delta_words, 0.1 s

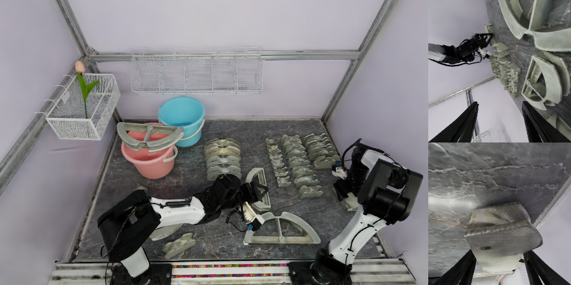R 558 836 400, 14 97 -18, 97 -10 21, 68. L 167 721 360, 85 38 37, -44 89 9, 66. Camera 864, 0 77 64, 100 0 0

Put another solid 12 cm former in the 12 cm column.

R right 1 up 1 away 1 tipaway 0 open 1 L right 0 open 1
